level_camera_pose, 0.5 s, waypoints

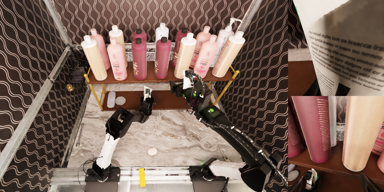R 180 501 508, -27 9 96, 96 0 27, 92. L 10 806 650, -1 22 98, 100 3 1, 48. Camera 907, -1 78 63, 100 2 0
R545625377473509596596500527092 L502702412499522598600503501048

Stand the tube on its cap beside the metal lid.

L502695412499519598600501501043
